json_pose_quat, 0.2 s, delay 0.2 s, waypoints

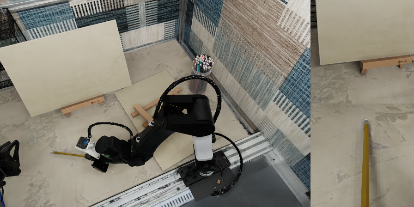R 201 91 58, 52 68 -52, 80 -60 1, 5. L 228 268 251, 88 -38 -27, -35 -92 18, 21. Camera -209 -4 863, 54 -24 -81, -40 -92 0
{"right": {"position": [0.201, 0.091, 0.058], "rotation": [0.216, -0.777, -0.394, -0.441], "gripper": 0.005}, "left": {"position": [0.228, 0.268, 0.251], "rotation": [0.177, 0.790, -0.089, 0.580], "gripper": 0.021}}

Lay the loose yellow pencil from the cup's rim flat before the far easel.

{"right": {"position": [0.199, 0.081, 0.030], "rotation": [0.208, -0.786, -0.387, -0.435]}, "left": {"position": [0.227, 0.268, 0.251], "rotation": [0.181, 0.789, -0.094, 0.579], "gripper": 0.020}}
